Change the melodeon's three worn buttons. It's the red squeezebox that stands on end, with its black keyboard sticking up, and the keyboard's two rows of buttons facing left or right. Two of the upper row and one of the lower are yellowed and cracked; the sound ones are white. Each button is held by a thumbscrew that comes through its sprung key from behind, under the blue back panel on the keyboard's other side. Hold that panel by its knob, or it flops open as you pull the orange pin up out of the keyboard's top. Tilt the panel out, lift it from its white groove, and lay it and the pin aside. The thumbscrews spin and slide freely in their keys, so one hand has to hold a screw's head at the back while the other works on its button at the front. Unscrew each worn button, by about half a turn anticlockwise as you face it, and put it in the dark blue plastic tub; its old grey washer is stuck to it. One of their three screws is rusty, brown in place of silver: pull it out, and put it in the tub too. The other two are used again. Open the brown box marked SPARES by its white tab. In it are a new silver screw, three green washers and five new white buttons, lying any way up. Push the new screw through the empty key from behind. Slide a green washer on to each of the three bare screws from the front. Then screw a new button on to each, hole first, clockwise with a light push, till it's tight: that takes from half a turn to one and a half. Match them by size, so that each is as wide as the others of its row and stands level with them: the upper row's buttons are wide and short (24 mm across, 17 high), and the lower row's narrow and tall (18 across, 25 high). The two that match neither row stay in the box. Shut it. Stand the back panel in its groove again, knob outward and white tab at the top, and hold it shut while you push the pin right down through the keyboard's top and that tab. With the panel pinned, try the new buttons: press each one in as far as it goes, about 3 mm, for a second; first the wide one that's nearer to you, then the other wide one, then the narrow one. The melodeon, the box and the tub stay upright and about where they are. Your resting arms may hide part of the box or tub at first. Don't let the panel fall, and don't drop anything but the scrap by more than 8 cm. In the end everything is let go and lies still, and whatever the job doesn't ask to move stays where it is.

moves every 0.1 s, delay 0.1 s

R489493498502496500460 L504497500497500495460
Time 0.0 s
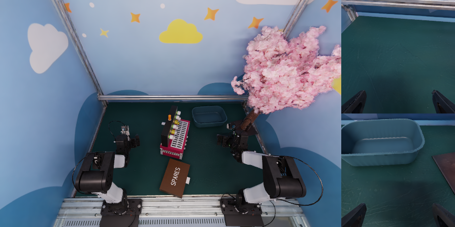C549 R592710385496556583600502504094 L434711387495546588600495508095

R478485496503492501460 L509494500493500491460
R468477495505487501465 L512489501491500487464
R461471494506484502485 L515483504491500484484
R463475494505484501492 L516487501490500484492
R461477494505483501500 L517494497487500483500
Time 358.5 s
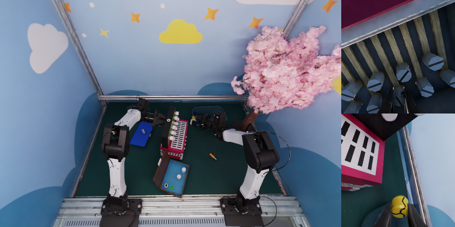C549 R543692413438538569520423560024 L502678389599515491513465593017

R520515522475519506490
R520519522475519506490
R520525522473519505490
R520529520472519505490
R520529519472519505490
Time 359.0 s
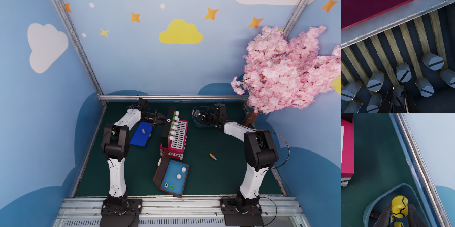C549 R550694420450552569538442572024 L502678389599515491513465593017

R520528517473519505490
R520528517473519505490
R519528516472519505490
R519529516472519505490
R519529514472519505490
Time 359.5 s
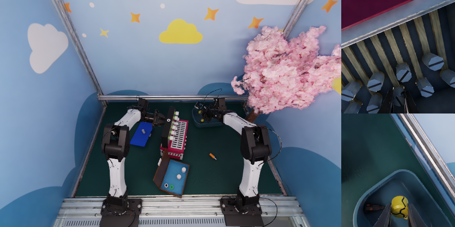C549 R557698427459566563554462575024 L502678389599515491513465593017

R520530512472519505490
R519531510472518505490
R519531509472518505490
R517530506473517505490
R515530503474516504490
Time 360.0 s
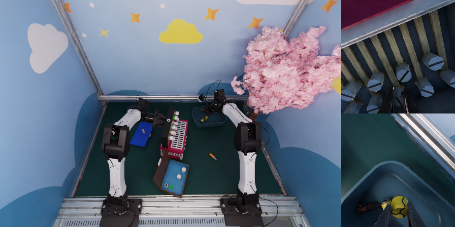C549 R564702435467579551571485569024 L502678389599514491513465593017

R511533497479512503490
R507536493483508502490
R504537490487506501490
R502529496491504501490
R501525500495503500490
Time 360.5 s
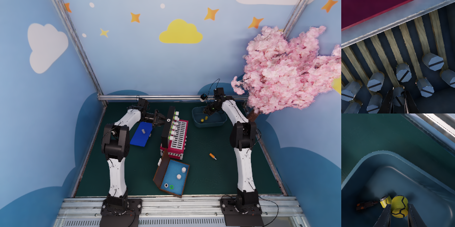C549 R567708435469586540578499562024 L502678389599514491513465593017

R501526500495502500490
R501528501496502500490
R501530501496502500490
R501532501496502500490
R501528503497502500490
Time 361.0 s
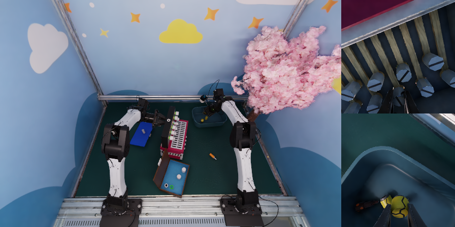C549 R567711434470587538579500562024 L502678389599514491513465593017

R501524504
R501522504
R501522503
R501522503497502500490
R501520502497502500490
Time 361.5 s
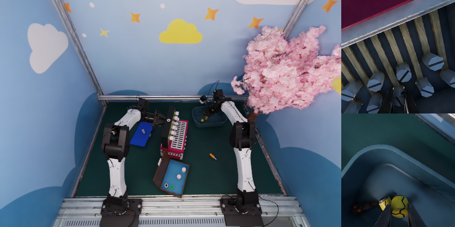C549 R567713435470587538579500561024 L502678389599514491513465593017

R501512501
hold
R500494502
R500494502
R500495501
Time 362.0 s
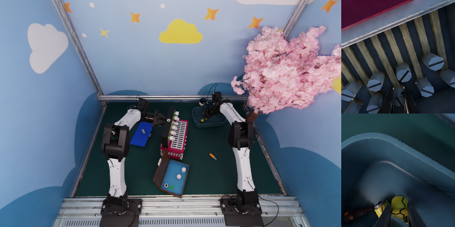C549 R567718435471588536580502560024 L502678389599514491513465593017

R500495501
R500495501
R500495501
R500495501
R500495500
R500495501
R500496500
R500496500
R500496500
R500496500
R500496500
R500496500
R500496500
R500496500
R500496500
R500496500
R500498500
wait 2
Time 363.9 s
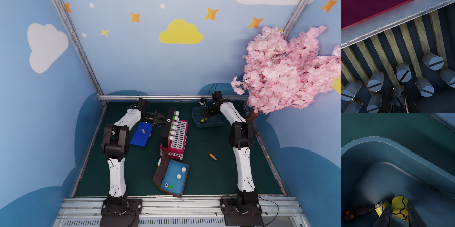C549 R568717435470588537580502560024 L502678389599514491513465593017

hold
R500501500500499500522
R500501500500500500522
R500501500500500500519
hold
hold
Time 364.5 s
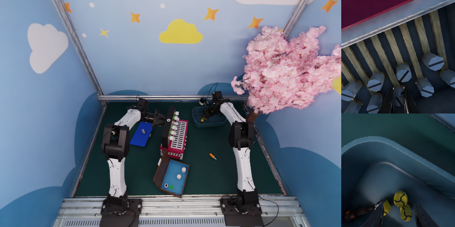C549 R568717435470588537580502560044 L502678389599514491513465593017

hold
R499493500
R499485500
R499469500
R499457499
R497459493499498500500
R494474485496497500500
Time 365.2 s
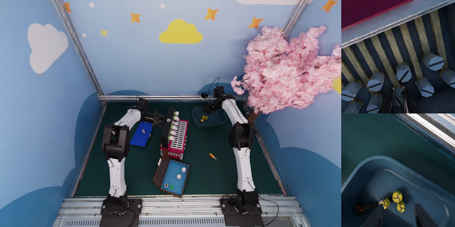C549 R567702438470585543580498560044 L502678389599514491513465593017

R486505469492493498500
R477517459494489498500
R478513466497490498500
R472498476507487499490
R470492483512486500490
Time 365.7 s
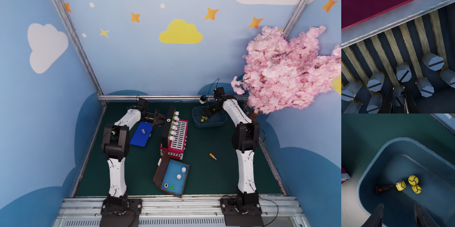C549 R563701425469589535575500566041 L502678389599514491513465593017

R474499478509487499494
R473500476509486499500
R473501475509485499500
R473504469508484498500
R473503467508483497500
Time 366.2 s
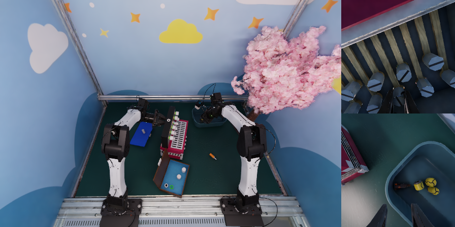C549 R555702412466587536563493577035 L502678389599514491513465593017

R473503465508483497500
R475503464508483497500
R482503476507487498500
R484503476506487497500
R484505472506487496500
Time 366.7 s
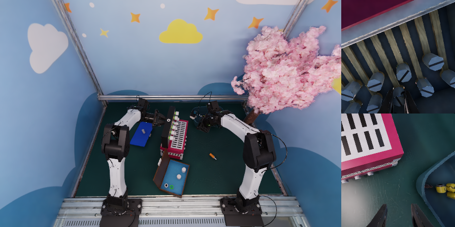C549 R548701399462585536548485586035 L502678389599514491513465593016

R483508461505485495500
R485506469504487496500
R487505471504487495500
R488506470504487495500
R488510460503486493500
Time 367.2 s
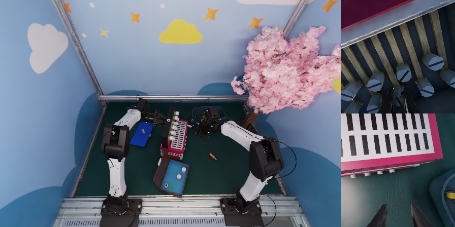C549 R543701387460585534535479592035 L502678389599514491513465593016

R488508468502488495500
R489507469502488494500
R491509467502488494500
R491512457501486492500
R492510465501489494500
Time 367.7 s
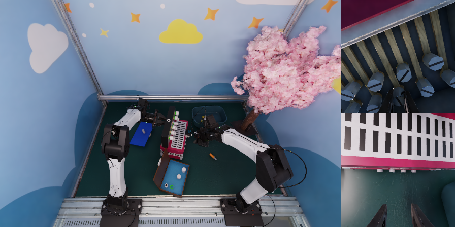C549 R539702373460586531518474595035 L502678389599514491513465593016

R492509467500489493500
R494511464499489492500
R493514455498487491500
R495513461497489492500
R495513463497489491500
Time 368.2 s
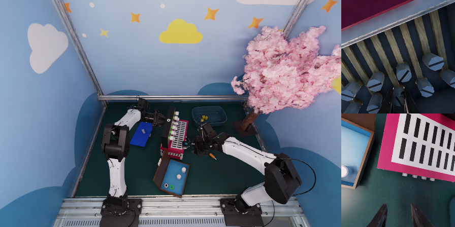C549 R533702359460587527501471596035 L502678389599514491513465593016

R494514462496489490500
R492516453495487489500
R496515461495490491500
R496515463495491491500
R493515462495491490500
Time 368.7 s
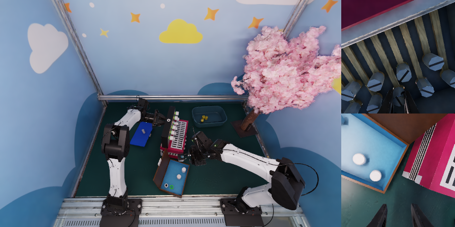C549 R528703344462590520484472595035 L502678389599514491513465593016

R488516456494489489500
R493514465494492490500
R491514470493494490500
R485514471493494490500
R477514465492491490500
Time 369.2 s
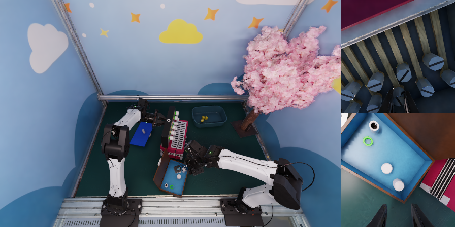C549 R522705332467593512469477592035 L502678389599514491513465593016

R484513473493494491500
R483513476493495491500
R480513476492495491500
R477513475492494492500
R478515475492495492500
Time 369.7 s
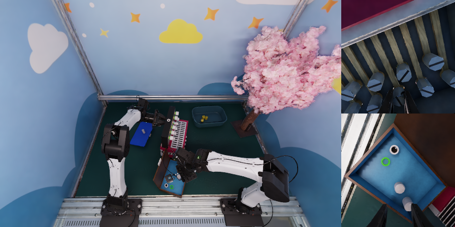C549 R510707322472596503456484589035 L502678389599514491513465593016

R483515478492496492500
R485515481492497493500
R490513484493498494500
R496516488494499494500
R499518490495500494500
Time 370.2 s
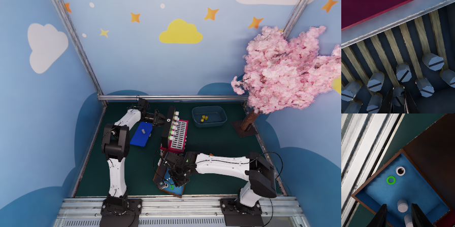C549 R504709318474597498452489587035 L502678389599514491513465593016

R500520491496500495500
R500519491496500495500
R500520492497500496500
R501523492496500495500
R502525491496500495500
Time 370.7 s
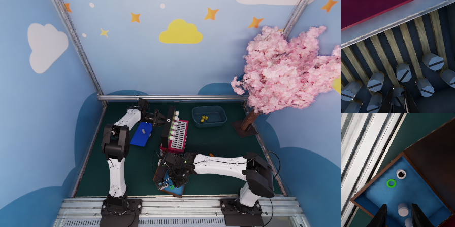C549 R503711317474597498452489587035 L502678389599514491513465593016

R503523491496500494500
R504521491496500495500
R504518492496499495500
R504517492496499495500
R505517492496499495500
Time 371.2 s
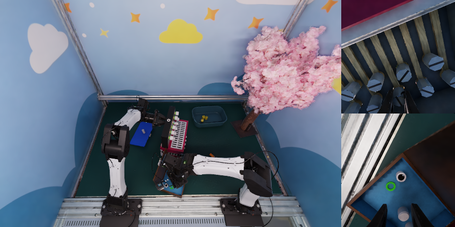C549 R502712317474597498453489587035 L502678389599514491513465593016

R505517492496500494500
R505515492497500495500
R504509494498500497500
R503503497
hold
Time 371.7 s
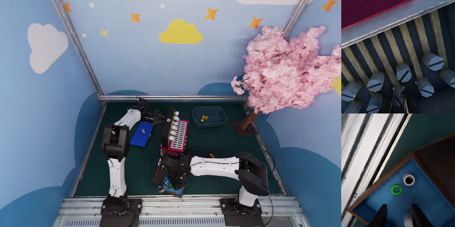C549 R503717315479598495452494587035 L502678389599514491513465593017

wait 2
R500501500
R499502499500500499500
R499505499499500498500
R498508498499499497500
R496510497499499496500
R495510497499499496500
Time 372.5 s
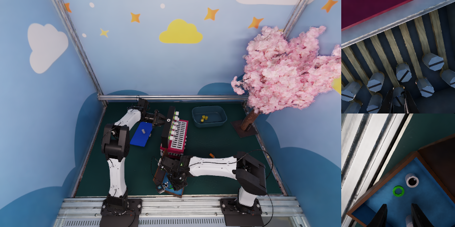C549 R504719315481598493452497588035 L502678389599514491513465593017

R493504499
R493502501500499499500
R493502501500499499500
R494503501
R495504500500499498500
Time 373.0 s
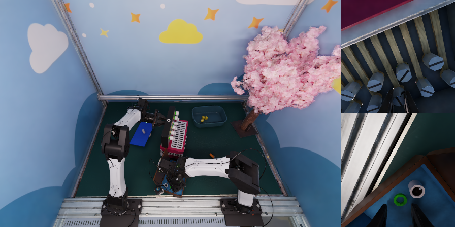C549 R503724314486599492451500587035 L502678389599514491513465593017

R495503500
R494502500500499499500
R495501501
R495500501
R496500501
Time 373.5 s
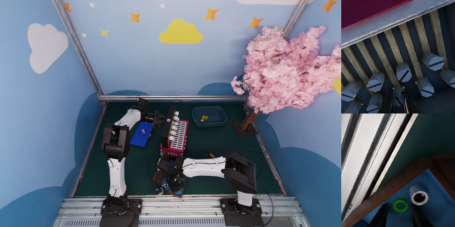C549 R503725314487599491451501587035 L502678389599514491513465593017

R496499501
R496500501
R496500501
R497500500
hold
hold
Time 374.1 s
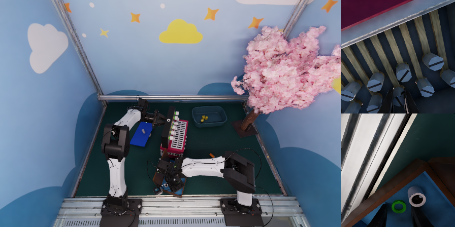C549 R502725314487599491451501587035 L502678389599514491513465593017

hold
R499499500500500500479
R500500500500500500479
R500500500500500499489
R501500500500500499494
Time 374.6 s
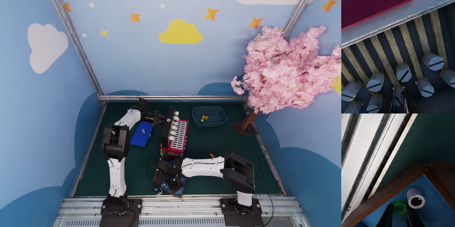C549 R501725314487599491451501587020 L502678389599514491513465593017

R501500500500500499494
R501500500500500500494
R502494501500500501505
R503488501501500503500
R504476502502501506500
R506464503503502510500
R510457507504503514500
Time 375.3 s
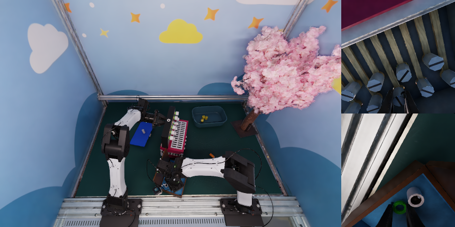C549 R502722314484598492451499587020 L502678389599514491513465593017

R512458511505503517500
R515464519505504520500
R514468525505504523500
R511469530506504526500
R507468532507503529500
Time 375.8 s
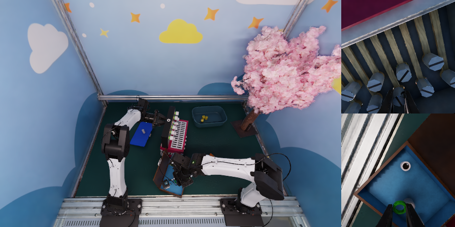C549 R510710320465593499459486590020 L502678389599514491513465593017

R503469534507502530500
R501469536508501531500
R499468539509500531500
R498468540509500532500
R496467540510499532500
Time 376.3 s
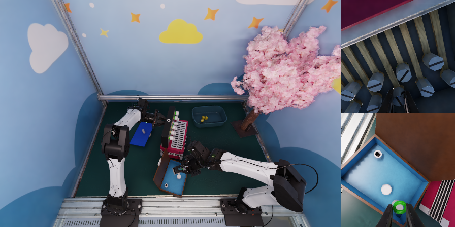C549 R516703334438578507474471592020 L502678389599514491513465593017

R496466540511499532500
R495465538511498531500
R495464538511498530500
R495468536511498528500
R496472534510499525500
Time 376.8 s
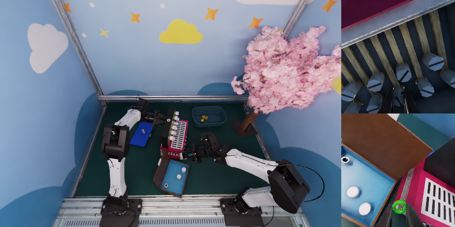C549 R517697349419557515488460591020 L502678389599514491513465593017

R497473531509499524500
R498471532509500524500
R499470532509500524500
R500470533509501523500
R501469532509501522500
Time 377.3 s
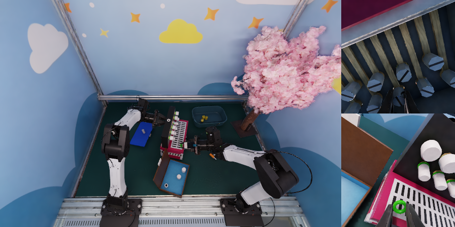C549 R517692363408533520503454589020 L502678389599514491513465593017

R501467532509501522500
R501464532509501522500
R501461532510501521500
R501459530511502520500
R502460528511502518500
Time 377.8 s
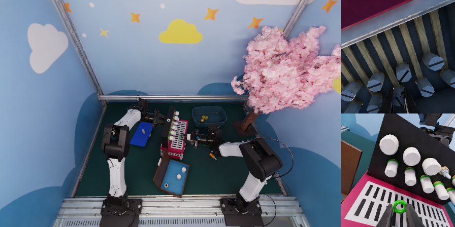C549 R517689375404514523515455588020 L502678389599514491513465593017

R503463525510502517500
R504466524509502516500
R505468522508503515500
R505470520508503514500
R503471517508503512500
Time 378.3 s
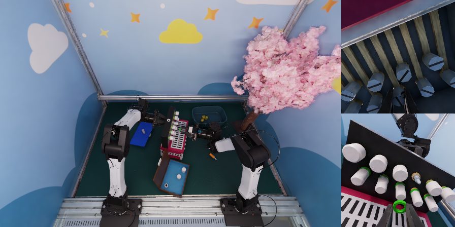C549 R516684383403499525523454586020 L502678389599514491513465593017

R502474516507503510500
R499477512506503508500
R497481509505503506500
R496485507504503504500
R496487506504503504500
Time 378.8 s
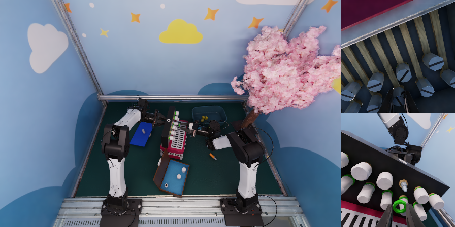C549 R515680387404491525526453585020 L502678389599514491513465593017

R494489506504503503500
R494490507503504503500
R495490507503504503500
R498491507503504503500
R501492507502504502500
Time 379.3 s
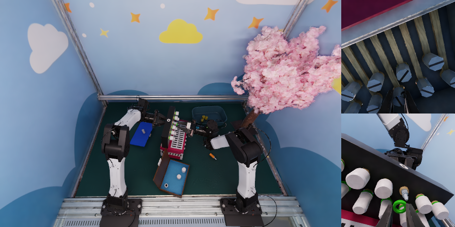C549 R512679387403490524526453584020 L502678389599514491513465593017

R503492507502504502500
R503492506502504502500
R503492506502504502500
R503492506503504502500
R502492505503503502500
R502493503503502502500
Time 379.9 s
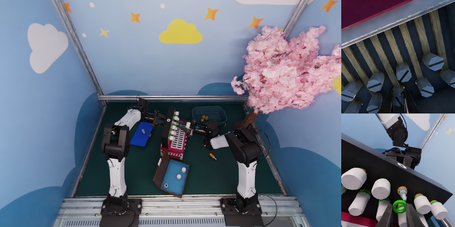C549 R511679388404490526527453584020 L502678389599514491513465593017

R502493502502502502500
R502495501
R501497500
R501498499
hold
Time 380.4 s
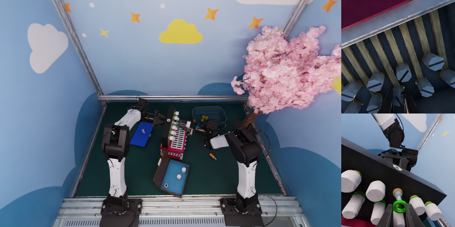C549 R512677389405488528530451582020 L502678389599514491513465593017

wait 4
R499501499
hold
R498501499
R498501499
R497502500
R497501500
R497501499
R497501499
R498501499
R498502500
hold
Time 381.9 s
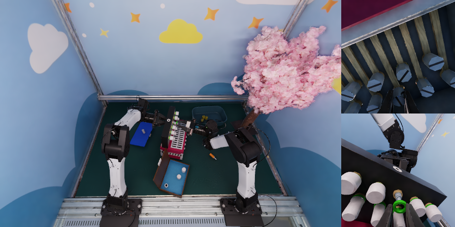C549 R511677389405487528530451582020 L502678389599514491513465593017

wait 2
R498502501
R497502501
R495502501
R495501502
R494501503
R494501503
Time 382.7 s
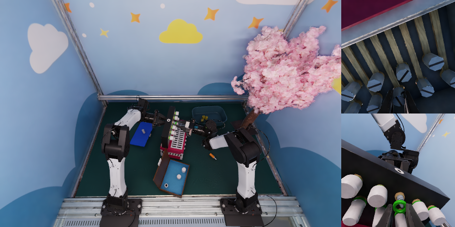C549 R510677389405487527530452582020 L502678389599514491513465593017

R495502503478497505500
R495502502456493512500
R496502502437490517500
R496502502427488520500
R497502502422488521500
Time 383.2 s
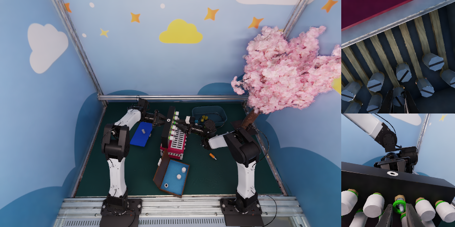C549 R509678389405487528529498596020 L502678389599514491513465593017

R497503501419487522500
R496503500418486522500
R496504499417486523500
R495503499440489517500
R494503498462492510500
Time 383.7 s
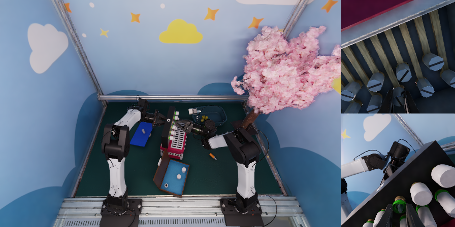C549 R508679389406487530507581558020 L502678389599514491513465593017

R494503497481494505500
R494502497491495502500
R495502496496496501500
R495502496498496500500
R500500500500500500500
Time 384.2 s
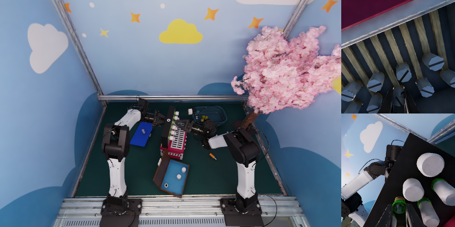C549 R508679389406487531502590544020 L502678389599514491513465593017

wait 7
R501501497
R502502495
R502502495
R503502495
R503502495522503493500
R503502495544506486500
R503501496562509481500
R504501497571511478500
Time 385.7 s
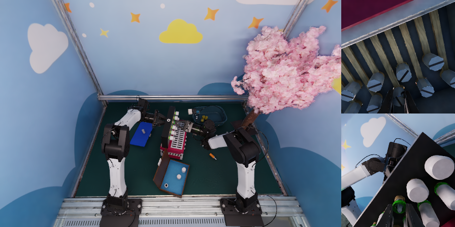C549 R508679389405487530512572568020 L502678389599514491513465593017

R503501498576512477500
R503501498578512476500
R503501498535506489500
R502501499492499503500
R501501499456494513500
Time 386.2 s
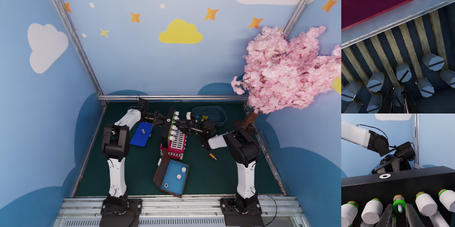C549 R508679390405488530528513595020 L502678389599514491513465593017

R501500499437491519500
R500501500427489522500
R499500500422488524500
R499501500442491518500
R499501500463494511500
